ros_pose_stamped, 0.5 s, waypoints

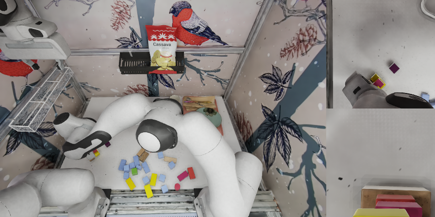R 244 372 99, -4 0 -100, 71 70 -3, 24. L 339 353 578, -3 0 -100, -1 -100 0, 78. Camera -120 -58 881, 65 0 -76, -1 -100 0
right_pose: {position: {x: 0.2441, y: 0.3716, z: 0.0985}, orientation: {x: -0.387, y: -0.922, z: 0.009, w: 0.018}}
right_gripper: {position: 0.0241}
left_pose: {position: {x: 0.3394, y: 0.3527, z: 0.5782}, orientation: {x: -1.000, y: 0.007, z: 0.013, w: 0.001}}
left_gripper: {position: 0.0778}

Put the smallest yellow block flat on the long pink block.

right_pose: {position: {x: 0.2560, y: 0.3729, z: 0.0797}, orientation: {x: -0.399, y: -0.917, z: 0.001, w: 0.000}}
right_gripper: {position: 0.0180}
left_pose: {position: {x: 0.3391, y: 0.3527, z: 0.5782}, orientation: {x: -1.000, y: 0.007, z: 0.013, w: 0.001}}
left_gripper: {position: 0.0780}
